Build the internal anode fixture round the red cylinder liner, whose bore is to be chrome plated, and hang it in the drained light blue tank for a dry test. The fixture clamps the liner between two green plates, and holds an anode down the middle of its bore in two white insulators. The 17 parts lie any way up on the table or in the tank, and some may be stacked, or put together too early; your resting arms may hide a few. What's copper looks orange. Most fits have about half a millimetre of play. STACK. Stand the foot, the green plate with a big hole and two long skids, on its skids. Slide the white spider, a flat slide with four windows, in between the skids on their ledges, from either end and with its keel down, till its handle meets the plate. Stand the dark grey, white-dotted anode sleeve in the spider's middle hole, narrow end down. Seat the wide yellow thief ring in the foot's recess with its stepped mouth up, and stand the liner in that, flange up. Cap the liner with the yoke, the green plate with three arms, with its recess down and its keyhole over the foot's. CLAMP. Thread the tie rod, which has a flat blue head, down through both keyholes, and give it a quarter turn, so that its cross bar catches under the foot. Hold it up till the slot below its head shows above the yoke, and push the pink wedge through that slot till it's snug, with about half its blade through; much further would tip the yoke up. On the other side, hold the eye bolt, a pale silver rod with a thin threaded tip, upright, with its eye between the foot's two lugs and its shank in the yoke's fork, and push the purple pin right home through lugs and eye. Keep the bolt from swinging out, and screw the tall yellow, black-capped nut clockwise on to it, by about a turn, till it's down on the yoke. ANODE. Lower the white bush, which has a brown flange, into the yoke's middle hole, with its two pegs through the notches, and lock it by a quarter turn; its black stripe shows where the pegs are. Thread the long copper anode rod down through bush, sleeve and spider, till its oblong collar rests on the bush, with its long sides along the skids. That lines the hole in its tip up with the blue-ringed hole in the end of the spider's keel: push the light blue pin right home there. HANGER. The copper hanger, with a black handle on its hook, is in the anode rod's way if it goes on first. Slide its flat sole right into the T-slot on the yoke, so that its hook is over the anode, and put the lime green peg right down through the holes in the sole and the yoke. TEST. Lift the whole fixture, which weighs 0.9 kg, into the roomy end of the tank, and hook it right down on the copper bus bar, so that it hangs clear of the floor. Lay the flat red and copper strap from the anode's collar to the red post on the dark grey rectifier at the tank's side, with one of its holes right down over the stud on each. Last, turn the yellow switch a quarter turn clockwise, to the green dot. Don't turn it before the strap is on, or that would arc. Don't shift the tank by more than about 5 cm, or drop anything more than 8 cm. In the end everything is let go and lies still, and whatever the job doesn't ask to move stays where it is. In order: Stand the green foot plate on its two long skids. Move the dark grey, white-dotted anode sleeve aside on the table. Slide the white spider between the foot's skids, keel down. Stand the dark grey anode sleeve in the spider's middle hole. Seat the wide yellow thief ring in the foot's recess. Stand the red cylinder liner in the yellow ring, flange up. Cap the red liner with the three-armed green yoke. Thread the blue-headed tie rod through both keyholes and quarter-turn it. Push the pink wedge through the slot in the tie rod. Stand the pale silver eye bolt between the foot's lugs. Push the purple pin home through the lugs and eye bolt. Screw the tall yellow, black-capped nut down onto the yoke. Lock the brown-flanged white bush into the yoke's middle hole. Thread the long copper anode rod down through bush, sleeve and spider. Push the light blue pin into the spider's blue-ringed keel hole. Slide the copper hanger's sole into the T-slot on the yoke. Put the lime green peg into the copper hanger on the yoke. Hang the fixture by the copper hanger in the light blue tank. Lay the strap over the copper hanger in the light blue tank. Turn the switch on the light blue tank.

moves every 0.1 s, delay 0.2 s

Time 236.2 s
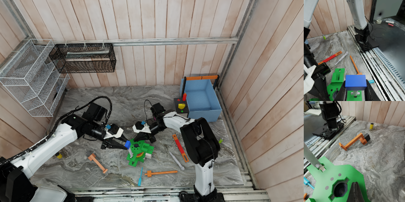C551 R472695345415540466462500593000 L471665324588539473470501405026

R504516501501501493500 L499505502
R504516501501501493500 L500506502
R504516501501501493500 L500507502
R504516501501501493500 L499508502
R504516501501501493500 L499509502
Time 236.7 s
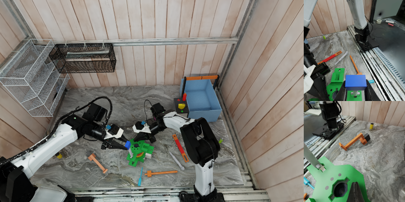C551 R472695345415540466462500593000 L471666324588539473470501405026

R504516501501501493500 L500509502
R505516501501501493500 L500509502
R505516501501501492500 L500510502
R505516501501501492500 L500510502
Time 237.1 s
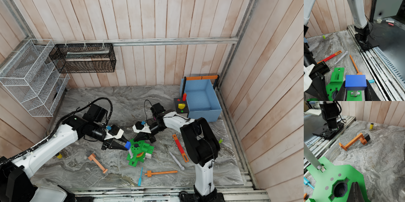C551 R472695345415540466462499593000 L471667324588539473470501405026

R505516501501501492500 L499510502
R505516501501501492500 L499510502
R505516501500501492500 L499510502
R505516501500501492500 L500510502
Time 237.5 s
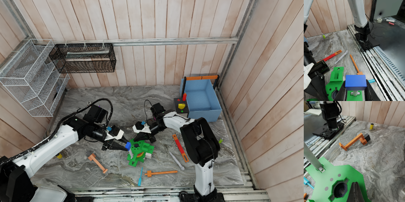C551 R472695345415539466462499593000 L471669324588539473470502405026

R505516501500501492500 L500510502
R505516501501502492500 L500511502
R505516501501502492500 L499512502
R505516501501502492500 L499513502
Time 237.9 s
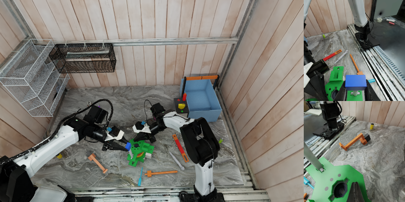C551 R472695345415539465462499592000 L471669324588539473470502404026

R505516501501501492500 L499513502
R505516501501501492500 L500513501
R505516501501502492500 L500514501
R505516501501502492500 L499515502
